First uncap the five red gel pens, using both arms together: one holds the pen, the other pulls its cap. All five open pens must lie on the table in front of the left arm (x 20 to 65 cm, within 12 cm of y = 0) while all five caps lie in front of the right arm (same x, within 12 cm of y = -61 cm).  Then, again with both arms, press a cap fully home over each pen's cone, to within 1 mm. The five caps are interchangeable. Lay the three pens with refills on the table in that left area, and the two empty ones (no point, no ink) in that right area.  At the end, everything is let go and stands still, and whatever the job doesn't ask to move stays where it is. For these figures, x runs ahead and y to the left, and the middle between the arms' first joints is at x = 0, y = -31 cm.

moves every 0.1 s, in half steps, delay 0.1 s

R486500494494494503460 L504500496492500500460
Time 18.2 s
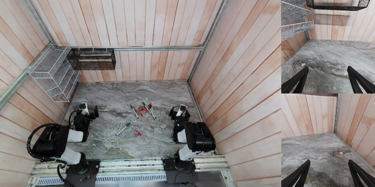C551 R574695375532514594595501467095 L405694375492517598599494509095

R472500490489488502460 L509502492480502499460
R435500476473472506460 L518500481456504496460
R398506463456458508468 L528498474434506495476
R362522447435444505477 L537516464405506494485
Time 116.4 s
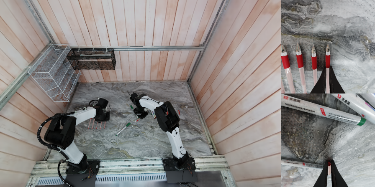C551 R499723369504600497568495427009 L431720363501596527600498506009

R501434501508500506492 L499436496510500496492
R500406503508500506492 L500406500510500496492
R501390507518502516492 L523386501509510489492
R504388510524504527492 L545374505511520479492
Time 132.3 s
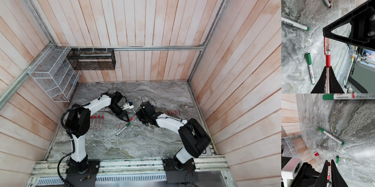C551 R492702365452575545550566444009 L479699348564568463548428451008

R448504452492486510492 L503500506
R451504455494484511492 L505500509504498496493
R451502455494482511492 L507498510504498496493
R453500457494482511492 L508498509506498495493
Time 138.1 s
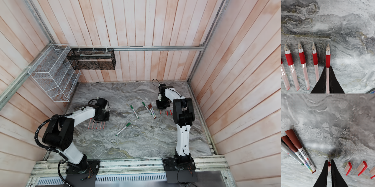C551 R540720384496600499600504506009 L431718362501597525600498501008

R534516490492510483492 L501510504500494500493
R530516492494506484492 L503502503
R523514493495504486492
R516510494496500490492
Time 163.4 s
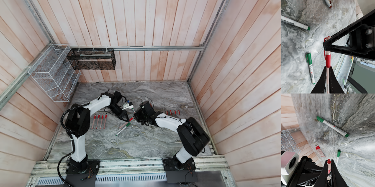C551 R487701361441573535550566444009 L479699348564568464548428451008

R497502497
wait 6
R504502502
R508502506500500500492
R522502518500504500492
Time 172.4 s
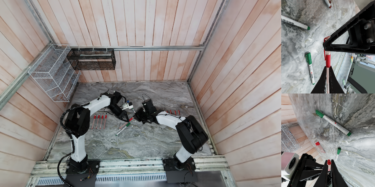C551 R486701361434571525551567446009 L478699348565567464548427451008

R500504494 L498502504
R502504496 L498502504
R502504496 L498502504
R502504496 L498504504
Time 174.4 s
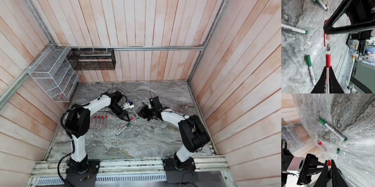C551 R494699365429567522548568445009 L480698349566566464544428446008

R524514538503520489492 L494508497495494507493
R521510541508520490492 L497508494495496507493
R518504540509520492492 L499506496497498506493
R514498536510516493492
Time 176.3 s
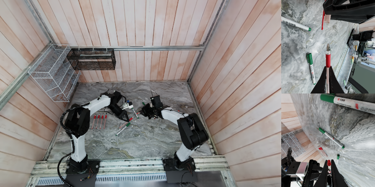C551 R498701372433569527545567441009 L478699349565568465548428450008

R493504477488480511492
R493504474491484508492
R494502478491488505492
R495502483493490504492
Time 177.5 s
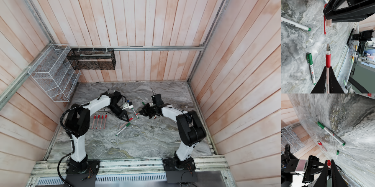C551 R496701370426565517547567442009 L478699349565568465548428449008

R501504499
R500504497
R500504497
R501504499
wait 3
R500500500
R500500497
hold
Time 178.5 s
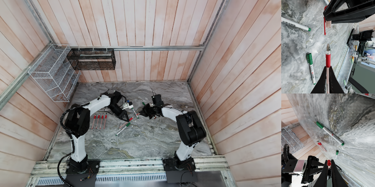C551 R497702369426566516547567442009 L478699349565568465548428449008

hold
R501494504
R501494504
R500494503
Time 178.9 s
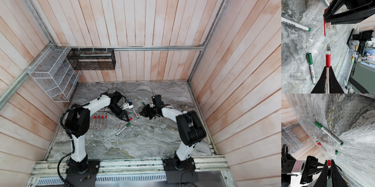C551 R497703368427566516547566442009 L478699349565568465548428449008

R500494503
R500494503
R501494501
R501494501
R501496501
R500496500
R500496500
hold
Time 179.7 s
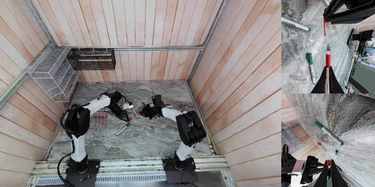C551 R497702369426566516547567442009 L478699349565568465548428449008

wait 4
R500498500
R500496497
R500496497
hold
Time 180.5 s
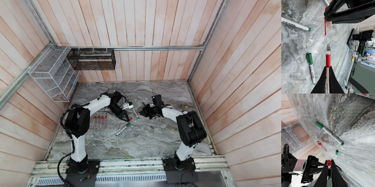C551 R497702369426566517547567442009 L478699349565568465548428449008

hold
hold
hold
R500504500
R500504500
R500504500
R499504499
R499504499
R500504500
R500504500
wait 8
R494504497497498500492
R492502494497496500492
R481502485499492499492
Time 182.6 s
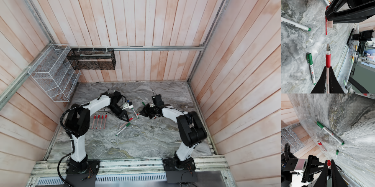C551 R497701369426566517546567442009 L478699349565568465548428449008

R470500479500488500492
R460498471501486501492
R459496470501486501492
R460496471501490501492
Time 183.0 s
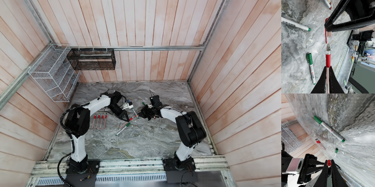C551 R493702365426566513549566444009 L478699349564568464548428450008

R458496468501492501492
R452494462501492504492 L503502506
R447494454498490507492 L507502510506500497493
R443492443494484511492 L508502515509500495493
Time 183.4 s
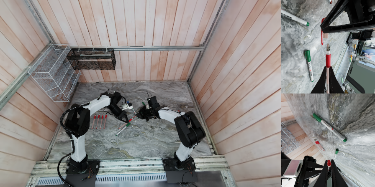C551 R490704364429569515551565444009 L477699347563568461550427453008

R434484436491478517492 L509502516509500495493
R450478459496484517492
R467480479498490515492 L496500493
R478482490501492513492 L495500488491500502493
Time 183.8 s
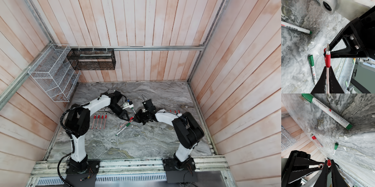C551 R483704356427568507553563444009 L479699350565568467547429447008

R483484494502494511492 L494500487491500502493
R485484495504494510492 L495500488491500502493
R485486495504494510492 L495500488493500501493
R486484499505494509492 L498500491
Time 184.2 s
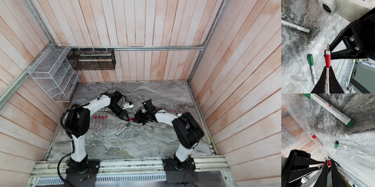C551 R483704355426567505553563444009 L479699350565568466547429448008

R489484502507496507492 L499500493
R499482514508500506492 L499500496
R512482525510502502492
R518482532511504501492
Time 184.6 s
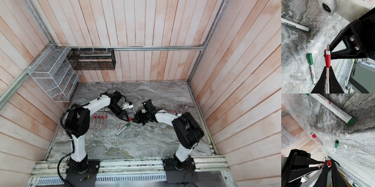C551 R482704355425566504553564444009 L478699349565568465548428449008

R522482536513504499492
R518480532513504499492
R509480522511502501492
R502482514510500499492 L500504503
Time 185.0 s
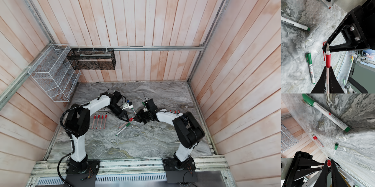C551 R485704358425566507551564443009 L478698348565567464547427450008

R502480514510500499492 L500504503
R502480514508500500492 L500504503
R502482514508500500492 L500504503
R499482511508500500492 L500504503
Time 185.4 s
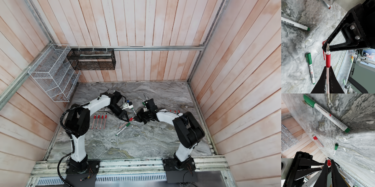C551 R486704358425566508552565444009 L478698348565567464547427450008

R498482510507500502492 L501504501
R497482508507500502492
R498484507
R497484506 L499504499
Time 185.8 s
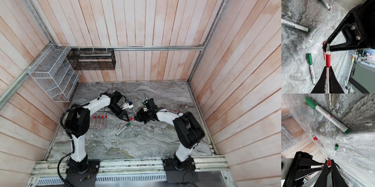C551 R486704359426567509553565445009 L479698349565567465547428449008

R494486505 L497502497
R494488505 L497502497
R494490505 L497502497
R495490507 L497502497
R494490505 L499502496
R494490505 L497502497
R494490505 L497502497
R497490506 L497502497
R497490506 L499502496
R496492504 L499502496
R496492504 L499502496
R496492504 L499502496
R496492504 L499502496
R496492504 L499502496
R496492504 L499502496
R496492504 L499502496
R497492506 L499502496
R497492506 L499502496
R497494506 L499502496
R501494507 L499502496
R506494513501502501492 L497502497
R522494524501504501492 L497502497
R534494534501508501492
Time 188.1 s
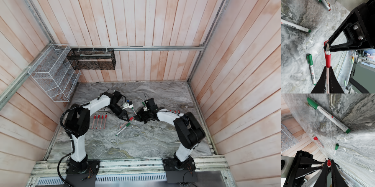C551 R486703359426567509552565445009 L479699349566567465547428449008

R546496545503510500492 L499502496
R552500548503512497492 L500502494
R545502540501510499492 L502502493
R533504530 L502502493
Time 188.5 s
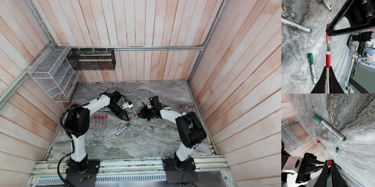C551 R493700367425564516547569444009 L478699349565567465548428450008

R529530496488502492492 L502498509
R530572465471500486492 L503494524510496496493
R528590450464500481492 L502494526510496496493
R527590449464500481492 L503494524509496495493
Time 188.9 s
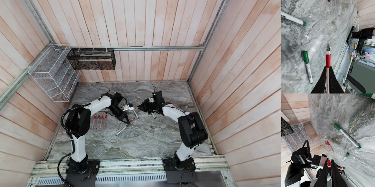C551 R494690376421556526541579453009 L479700346563568461548427451008

R524590449464500481492 L502494520509498495493
R524590449463500480492 L503494516507498496493
R524590449463500480492 L505492509
R524588449464502481492 L504492504
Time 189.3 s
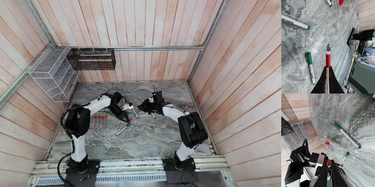C551 R494690375421556525541579454009 L478700348564568464548428450008

R524586452464502481492 L503492503
R520572460470502484492 L503492500
R517548474476502489492 L503494500
R511524482485502492492 L501496499
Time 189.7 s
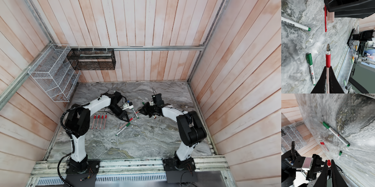C551 R496699371424563519545571446009 L479700349564568465548428450008

R508512488490502495492 L501496499
R505506493494502497492 L501496499
R502502496 L501496499
L501496499
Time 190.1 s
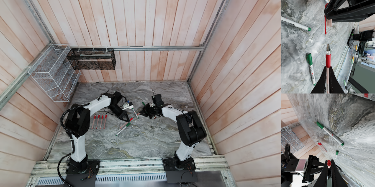C551 R497702369426566516547567442009 L479700349564568465548428450008

L500496500
R499496501 L500496500
R499496501 L500496500
R499496501 L500496500
R500496503
R500496503
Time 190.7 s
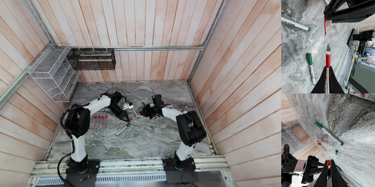C551 R497702369427566516547566442009 L479699349565568465548428449008

R499496501
R499496501
R499496501
R513496505499494496492
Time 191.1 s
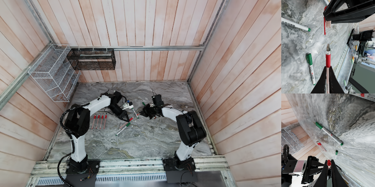C551 R497702369427566516547566441009 L479699349565568465548428449008

R525496507495488491492
R560496516486470475492
R588500523478452464492
R620508513470434446492
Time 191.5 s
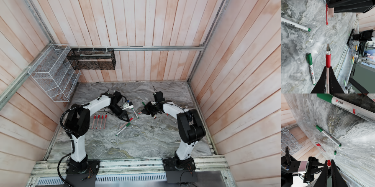C551 R502700374431571512554562443009 L479699349565568465548428449008

R644520486464420433492
R659528461463410420492
R671526453464404413492
R664540448471408418492
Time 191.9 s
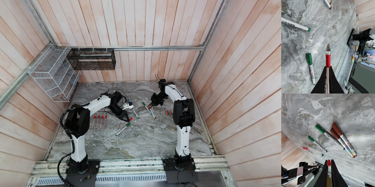C551 R521702386456589492584538460009 L479699349565568465548428449008

R655552451475416422492
R618570452479434441492
R585582466484452458492
R552576474486470475492
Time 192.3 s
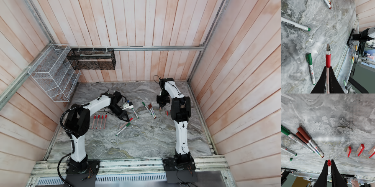C551 R540710383494598479600504492009 L479699349565568465548428449008

R531570480487482485492
R518550487490488492492
R513532485490492495492
R511520482489494497492
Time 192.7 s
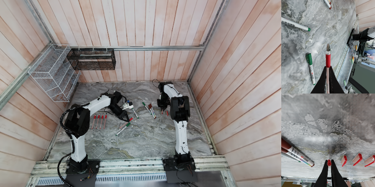C551 R543719382502598478600498500009 L479699349565568465548428449008

R509514481489496497492
R510514478486496497492
R510512475486496497492
R510512475485496495492
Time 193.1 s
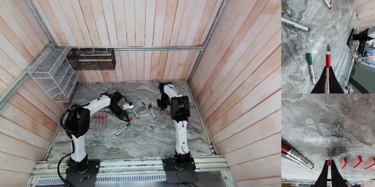C551 R543720383502598479600498501009 L479699349565568465548428449008

R508510476486498497492
R505508479487498498492
R503506486493498498492
R502506490493500498492
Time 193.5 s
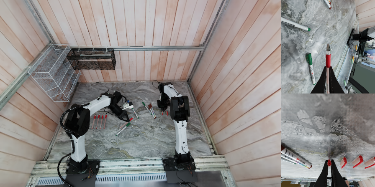C551 R544721381504597476600497502009 L479699349565568465548428449008

R502506493
R502504496
hold
R500504503
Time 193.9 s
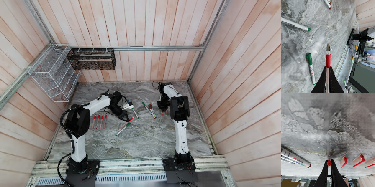C551 R545721379504596473600496502009 L479699349565568465548428449008

R500504503
R500502503
R500502503
R500502503
R500502503
R500502503
R500502503
R500502503
R500502503503500500514
R500502503503500500505
hold
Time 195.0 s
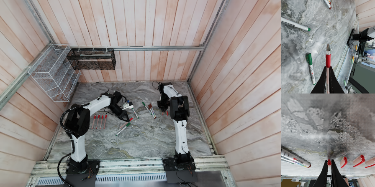C551 R545722380504596473600496503014 L479699349565568465548428449008

R499492499
R497490497
R496490498
R497490497
R496490498
R499490499
R499492499506500500500
R500492500511500501500
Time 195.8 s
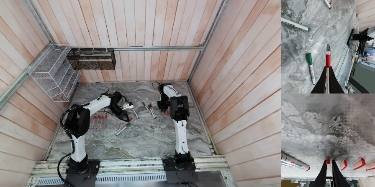C551 R545723380505596473600496503014 L479699349565568465548428449008

R500494503523500501500
R499494511533500500500
R499496520540500502500
R497496530544500501500
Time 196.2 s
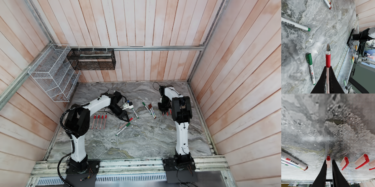C551 R546722376504598479600496502014 L479699349565568465548428449008

R495498537541500501500
R494500538535500500500
R495500537526500498500
R496500534518500499500
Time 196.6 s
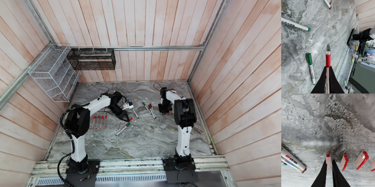C551 R546723376503600492600497501014 L479699349565568465548428449008

R496500534516498499500
R494500529513498499500
R496500528513498499500
R494500527511498498500
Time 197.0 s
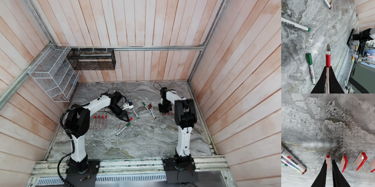C551 R546723377503600495600497501014 L479699349565568465548428449008

R496500522510498499500
R497500514506500500500
hold
R502500496
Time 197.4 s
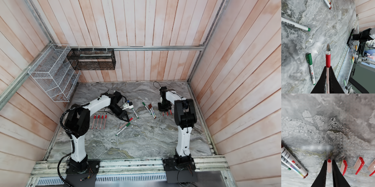C551 R545723381503600501600496501014 L479699349565568465548428449008

R502500493
R502500493
R502500493
R502500496
hold
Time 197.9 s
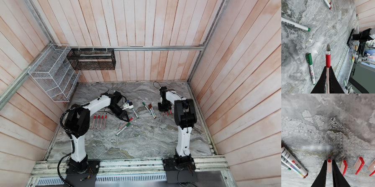C551 R545723381504600501600496501014 L479699349565568465548428449008

hold
hold
hold
hold
